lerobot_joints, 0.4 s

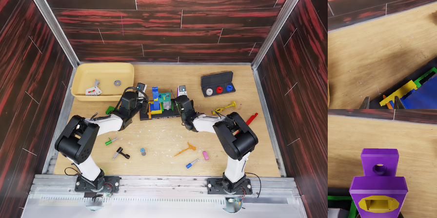R joints 34 106 51 22 23 14, 427 -85 82, 85 12 -50, 14 -99 0, 26. L joints -27 98 45 25 -3 -1, 422 102 111, 81 -35 -47, -40 -91 -2, 28. Camera -137 -15 981, 49 2 -87, 2 -100 -1
{"right_j1.pos": 34.3, "right_j2.pos": 106.4, "right_j3.pos": 51.3, "right_j4.pos": 22.4, "right_j5.pos": 22.6, "right_j6.pos": 14.0, "right_grip.pos": 27, "left_j1.pos": -27.4, "left_j2.pos": 98.3, "left_j3.pos": 45.3, "left_j4.pos": 25.5, "left_j5.pos": -3.3, "left_j6.pos": -0.6, "left_grip.pos": 30}

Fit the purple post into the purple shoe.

{"right_j1.pos": 34.9, "right_j2.pos": 109.4, "right_j3.pos": 47.9, "right_j4.pos": 35.2, "right_j5.pos": 24.2, "right_j6.pos": 11.8, "right_grip.pos": 0, "left_j1.pos": -27.4, "left_j2.pos": 98.3, "left_j3.pos": 45.3, "left_j4.pos": 25.5, "left_j5.pos": -3.3, "left_j6.pos": -0.6, "left_grip.pos": 30}
